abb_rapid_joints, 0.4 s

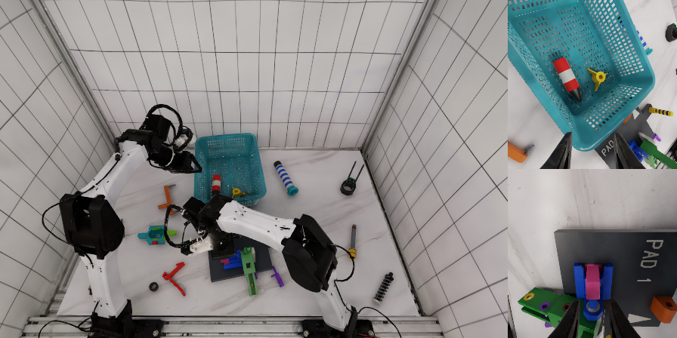R joints 59 117 99 -71 0 -43, 206 32 98, 0 1 -100, 98 21 0, 28. L joints -11 117 113 -63 29 3, 454 140 203, 25 -55 -80, -39 -81 43, 37. Camera -123 -60 886, 65 0 -76, 0 -100 0
T_ROB_R: MoveAbsJ [58.6,117.2,99.0,-70.9,0.0,-43.3], vmax, fine, tool0;
T_ROB_R: g_MoveTo 27.5;
T_ROB_L: MoveAbsJ [-10.5,116.6,113.3,-62.5,29.1,2.6], vmax, fine, tool0;
T_ROB_L: g_MoveTo 37.0;

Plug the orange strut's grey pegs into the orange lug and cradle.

T_ROB_R: MoveAbsJ [58.6,117.6,98.8,-70.7,0.1,-43.3], vmax, fine, tool0;
T_ROB_R: g_MoveTo 28.1;
T_ROB_L: MoveAbsJ [-7.8,124.2,116.8,-68.5,16.5,-8.7], vmax, fine, tool0;
T_ROB_L: g_MoveTo 37.2;
